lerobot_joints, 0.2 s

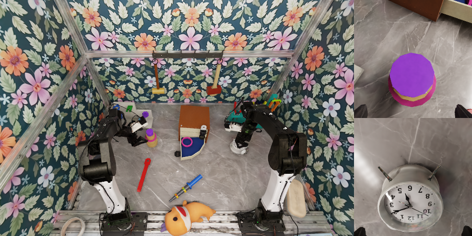R joints 3 114 95 -69 0 -57, 383 -292 88, 0 0 -100, 87 -50 0, 93. L joints 11 107 77 -45 44 70, 403 263 109, 29 -64 -71, -91 -41 0, 86. Camera -119 66 889, 64 1 -77, 0 -100 -1
{"right_j1.pos": 2.6, "right_j2.pos": 114.2, "right_j3.pos": 94.5, "right_j4.pos": -69.2, "right_j5.pos": 0.1, "right_j6.pos": -57.2, "right_grip.pos": 99, "left_j1.pos": 10.9, "left_j2.pos": 106.8, "left_j3.pos": 77.0, "left_j4.pos": -45.1, "left_j5.pos": 44.4, "left_j6.pos": 70.0, "left_grip.pos": 93}

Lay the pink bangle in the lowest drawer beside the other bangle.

{"right_j1.pos": 2.6, "right_j2.pos": 114.2, "right_j3.pos": 94.5, "right_j4.pos": -69.2, "right_j5.pos": 0.1, "right_j6.pos": -57.2, "right_grip.pos": 100, "left_j1.pos": 8.1, "left_j2.pos": 108.2, "left_j3.pos": 73.5, "left_j4.pos": -37.3, "left_j5.pos": 43.8, "left_j6.pos": 66.2, "left_grip.pos": 93}
